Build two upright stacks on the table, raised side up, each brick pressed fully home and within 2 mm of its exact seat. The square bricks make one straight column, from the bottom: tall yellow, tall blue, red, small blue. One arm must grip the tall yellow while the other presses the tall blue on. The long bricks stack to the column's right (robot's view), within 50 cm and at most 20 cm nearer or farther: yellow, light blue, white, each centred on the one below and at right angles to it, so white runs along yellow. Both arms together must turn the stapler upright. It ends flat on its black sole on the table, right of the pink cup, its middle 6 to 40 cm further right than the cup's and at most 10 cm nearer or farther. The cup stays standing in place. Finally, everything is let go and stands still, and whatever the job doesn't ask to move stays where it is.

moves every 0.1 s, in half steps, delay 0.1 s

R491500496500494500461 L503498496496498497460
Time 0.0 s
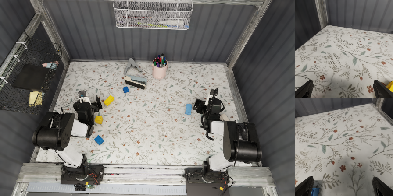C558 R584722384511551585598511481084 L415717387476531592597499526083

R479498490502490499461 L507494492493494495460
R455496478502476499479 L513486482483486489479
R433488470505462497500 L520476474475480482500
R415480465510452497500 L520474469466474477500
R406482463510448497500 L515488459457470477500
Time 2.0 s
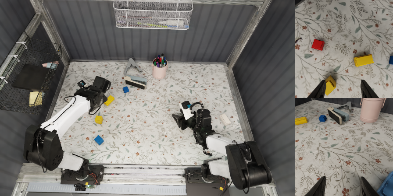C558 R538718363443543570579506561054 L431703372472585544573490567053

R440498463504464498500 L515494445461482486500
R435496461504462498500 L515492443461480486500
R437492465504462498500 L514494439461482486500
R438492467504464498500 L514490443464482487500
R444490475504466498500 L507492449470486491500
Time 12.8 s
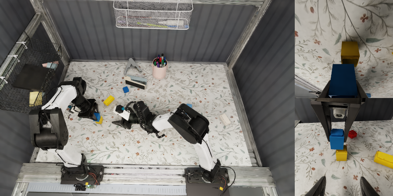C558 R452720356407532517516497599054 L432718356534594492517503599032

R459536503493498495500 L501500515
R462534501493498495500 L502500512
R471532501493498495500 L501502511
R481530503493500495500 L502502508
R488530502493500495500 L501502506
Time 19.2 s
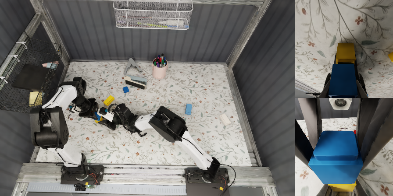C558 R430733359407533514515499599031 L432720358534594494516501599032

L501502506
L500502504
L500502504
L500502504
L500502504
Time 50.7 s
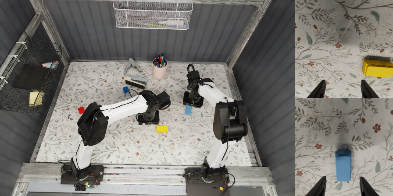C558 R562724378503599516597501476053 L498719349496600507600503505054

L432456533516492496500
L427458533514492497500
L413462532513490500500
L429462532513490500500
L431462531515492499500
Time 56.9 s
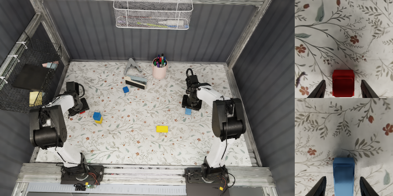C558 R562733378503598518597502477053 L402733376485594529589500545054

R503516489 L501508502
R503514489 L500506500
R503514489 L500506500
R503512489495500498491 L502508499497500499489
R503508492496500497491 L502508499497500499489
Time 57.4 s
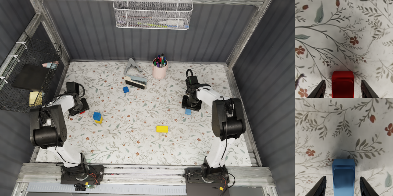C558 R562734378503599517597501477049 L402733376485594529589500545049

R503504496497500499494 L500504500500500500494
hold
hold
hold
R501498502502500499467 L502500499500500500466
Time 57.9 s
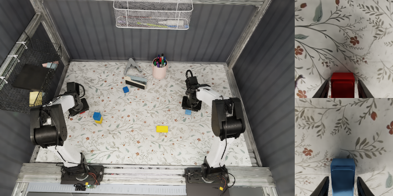C558 R562735377503599516597501478044 L402734377485594529589500545044

R501498502502500499467 L502500499500500500466
R500498500500500500480 L500498500500500500479
R500498500500500500480 L500498500500500500479
R500498500500500500480 L500498500500500500479
hold
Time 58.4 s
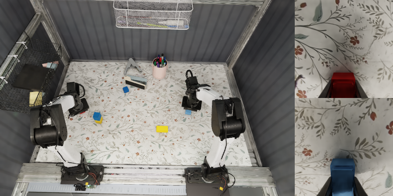C558 R563735377503599516597500478031 L402734376485595528589500545031

hold
R500490500 L502490499
R500480500 L502480499
R489460492 L507456496500506500490
R477442482500498500490 L513430495500510500490
R455436469503494501490 L526414493503520501490
R435432461505492502490 L534410492505526502490
R430440455508494503490 L543420482503532501490
R432456447504496503490 L547430478500534500490
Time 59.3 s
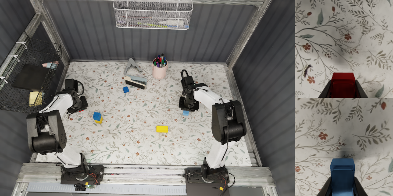C558 R553727372502599517599500485031 L406723374487594531593501536031

R437468438500496500490 L546432476500536500490
R437472435498496501490 L548430480500538500490
R455476451 L537442485502530499490
R456476453500500500490 L541450483502530499490
R452478451502500499490 L546458476500530500490
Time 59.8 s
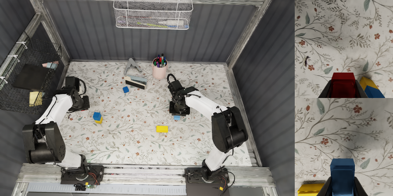C558 R541724362501599516600501491031 L414714369494595531598501517031

R440478441502498499490 L556456473502534499490
R453480452 L544460482504528498490
R458486454501502502490 L545470479504526498490
R463492458503502501490 L545478479503526501490
R460494458 L551484476503526501490
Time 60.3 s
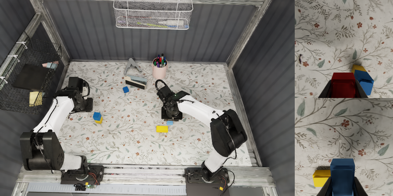C558 R529723352501599516600500497031 L424709365500595532600501498031

R459494460503500501490 L544488475502524499490
R475490473 L529494478499516498490
R484496481 L523500484499514498490
R489502483503504501490 L520504487502512499490
R487504484 L520504487502510499490
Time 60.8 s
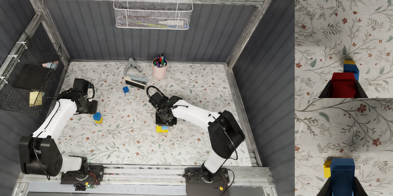C558 R523724348500599516600500499031 L428710361503595531599501489031

R488506486 L518500491504510498490
R486504491 L517496498505508497490
R489504492 L515496499505508497490
R493508495 L513500500505506497490
R496512497 L510502502506504499490
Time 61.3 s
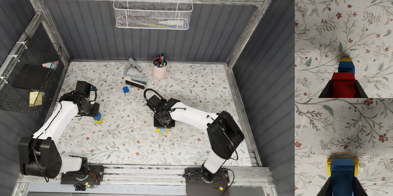C558 R521725346500599516600500499031 L430711360504595530599501485031

R499512498 L508500503506504499490
R499508498 L507494505506502499490
R499504498 L505490506506502499490
L505490506506502499490
L505490504
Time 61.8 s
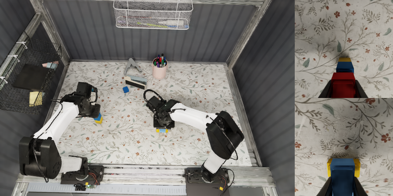C558 R521726346499599517600501499031 L431713359504595530599501484031

L505490504
L504492503
L504496503
hold
hold
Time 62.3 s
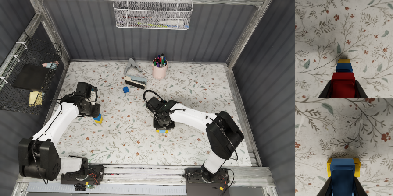C558 R521726345500599517600500498031 L431711360505594533599501484031

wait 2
R501500502 L501502497
R501502502
R501508502 L501506497
R501512502 L500510500
R501512502 L500510500
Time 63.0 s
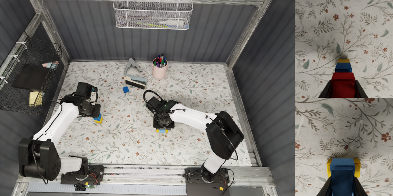C558 R521727345500599517600500497031 L432713359505595532599501483031

R501506502 L501504502
R500502504
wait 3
R503506501497498499490 L498502501
R504512498 L498506501497500499490
R504514498496498497490 L500508500
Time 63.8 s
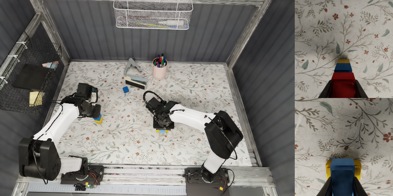C558 R521728345500599517600500498031 L432713360505594533599501483031

R503514496495498496490 L499510498496500500490
R501512497495498496490 L499512498
R503514496495498496490 L499512498494500501490
R504516495493498495490 L498518492491500500490
R508514494493498495490 L498522488488500502490
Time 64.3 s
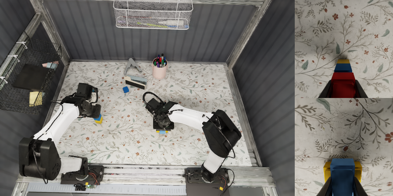C558 R521730345502599516600499498031 L432713360505595532599501483031

R510520488490498494490 L495528478483500502490
R513526482487498493490 L495536469479500502490
R518534473484498490490 L493544456472500503490
R523542466480498488490 L491554448469500505490
R526546459477498487490 L489562440463500506490
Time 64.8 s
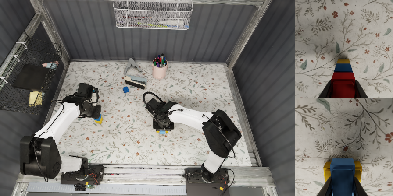C558 R521730345502599516600499498031 L432715360504595530599501483031

R530548458477498485490 L489564436463500506490
R532554452474498484490 L489564431460500505490
R534558449471498483490 L488568425456500507490
R536562448470498482490 L488572421454500506490
R539564444468498481490 L488576416452500507490
R541568440467498479490 L486576413452500507490
R542570438467496479490 L486580408449500506490
R544570437467496479490 L485582406447500507490
R543568440467498479490 L485582406447500507490
R543566440467498479490 L485580406447500507490
R543566440467498479490 L486580408447500507490
R543566440467496479490 L485580406447500507490
R543566440467498479490 L485580406447500507490
R543566440467496479490 L485582406447500507490
R543566440467498479490 L485582406447500507490
R543566440467496479490 L485580406447500507490
R537558449473498482490 L488566425458500506490
R529550460477498487490 L490554442467500506490
R521538471483498489490 L493536461477500503490
R516530478487498493490 L496520479488500502490
R507520487491500496490 L498516488492500502490
R501508497497500499490 L499508498496500500490
R501508497497500499523 L498508496496500500522
R501508497497500499523 L499508494496500500522
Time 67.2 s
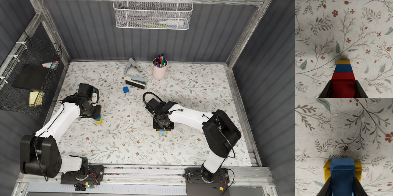C558 R521730345502599516600499498034 L432715360504595530599501483034

R501506497497500499519 L499508494496500500518
L499506494
R501490497 L499496494
R501480497 L499488494
R502454499 L499462494
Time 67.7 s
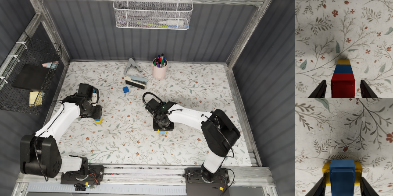C558 R522731345503599515600498498053 L431715359504596529599501483052

R502428499 L501436497
R523418506499496503500 L514428522500494500500
R545420508502492504500 L525436535498490501500
R574444509499488503500 L536470549496482500500
R585466508499486503500 L537498558492474502500
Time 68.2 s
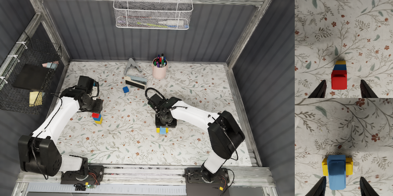C558 R529721348502599516600498499053 L437704366505595531599500484052

R589488503496482502500 L535512563492468502500
R563496495496482502500 L521508550497472504500
R556492500497478504500 L520506557501470502500
R557490506501478506500 L523510562504468503500
R571492511502478508500 L533518577504466503500
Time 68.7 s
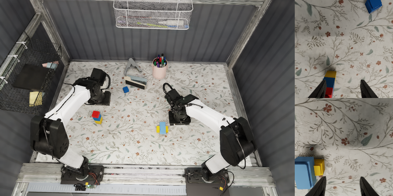C558 R546721349503599513600496504053 L445707377501596528600500498052

R555490510504482507500 L526518563504472503500
R551490512504478507500 L523520562504472503500
R554492513504476507500 L523518567505470502500
R571494515504476507500 L532524580506468503500
R554492513505480506500 L524524564504472503500
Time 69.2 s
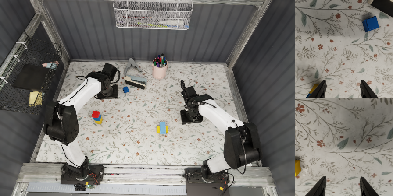C558 R562722351502599512599496510053 L453712389497596529599499511052

R549490513506476508500 L523526562502472504500
R553490515506476508500 L522526565502470504500
R567492517506476508500 L530530575505468504500
R552492514505480506500 L520530553501474506500
R549494515505476506500 L518532547499474507500
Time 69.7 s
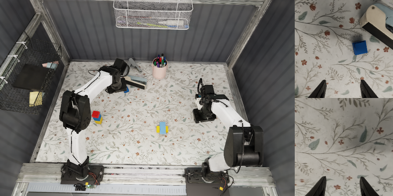C558 R576723354501599513599497517053 L460717402494595531597498524052

R552496518505474506500 L518530552499472507500
R568498523505476509500 L523532562501470506500
R553492524506480508500 L514534545498474505500
R551486532510476506500 L503532523495478507500
R554484535512476505500 L496524513493482508500
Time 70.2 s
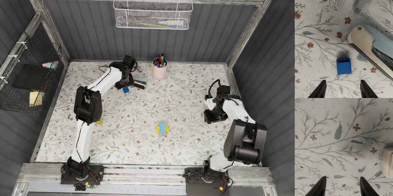C558 R588725354499599511597499524053 L466721412492594532594496534052

R568486537510476506500 L496520518496484509500
R557488531510480506500 L495520512496486509500
R549488529510478506500 L491522500494490510500
R543486527510480506500 L486520494494492510500
R544486529510482506500 L484516495496494509500
